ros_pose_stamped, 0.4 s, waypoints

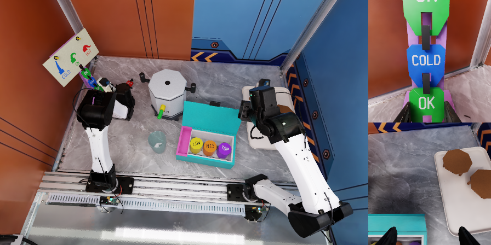R 270 -255 277, 70 -8 -71, -12 -99 0, 67. L 441 431 98, 42 90 -6, 91 -42 0, 37. Camera -141 -9 913, 46 1 -89, 6 -100 2
right_pose: {position: {x: 0.2697, y: -0.2550, z: 0.2770}, orientation: {x: 0.923, y: -0.056, z: 0.381, w: 0.022}}
right_gripper: {position: 0.0673}
left_pose: {position: {x: 0.4410, y: 0.4313, z: 0.0978}, orientation: {x: -0.614, y: -0.391, z: -0.578, w: 0.368}}
left_gripper: {position: 0.0373}

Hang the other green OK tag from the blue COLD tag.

right_pose: {position: {x: 0.2698, y: -0.2551, z: 0.2768}, orientation: {x: 0.923, y: -0.056, z: 0.381, w: 0.021}}
right_gripper: {position: 0.0685}
left_pose: {position: {x: 0.4412, y: 0.4302, z: 0.0917}, orientation: {x: -0.615, y: -0.390, z: -0.580, w: 0.365}}
left_gripper: {position: 0.0331}
